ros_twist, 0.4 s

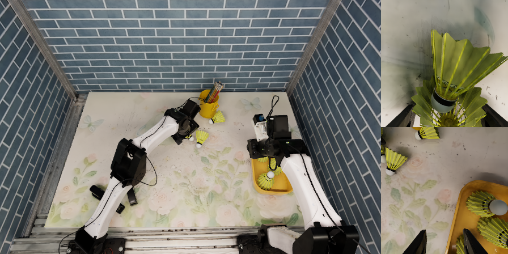R 312 -282 183, 52 11 -85, 18 -98 -2, 43. L 479 -22 32, 37 -10 -92, 57 -76 31, 75. Camera -107 -22 926, 57 -2 -82, -2 -100 1

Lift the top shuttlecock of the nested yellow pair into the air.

right_twist: {linear: {x: -0.027, y: 0.082, z: -0.004}, angular: {x: 0.08, y: -0.35, z: 0.31}}
right_gripper: {position: 0.043}
left_twist: {linear: {x: 0.001, y: -0.001, z: 0.001}, angular: {x: -0.01, y: 0.01, z: 0.00}}
left_gripper: {position: 0.060}
